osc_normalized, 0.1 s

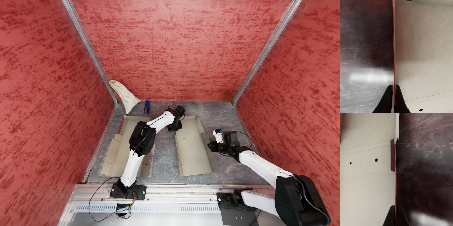R 299 -190 54, 45 44 -78, 17 -90 -41, 2. L 415 54 39, 17 -10 -98, 20 -97 13, 2. Camera -43 67 800, 63 4 -77, 8 -100 1

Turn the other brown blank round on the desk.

[0.000, 0.000, 0.000, 0.000, 0.000, 0.000, 1.00, 0.001, 0.000, 0.003, 0.000, 0.000, 0.000, 1.00]
